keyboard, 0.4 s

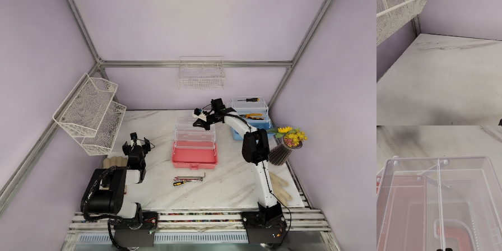R 46 749 609, -84 54 7, 5 -5 100, 3. L -296 748 483, -36 25 90, 93 11 34, 92. Camera 877, 0 78 63, 100 -1 0

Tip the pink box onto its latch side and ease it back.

R> x3
